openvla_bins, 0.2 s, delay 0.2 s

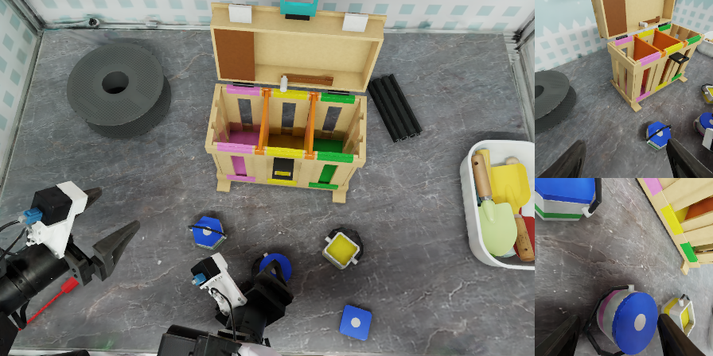R -12 177 662, 19 -44 88, 67 -59 -44, 72. L -224 51 539, 58 -53 62, 77 60 -21, 72. Camera 729, -1 -33 -94

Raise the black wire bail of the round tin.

131 124 119 128 129 127 211 128 128 128 128 128 128 207
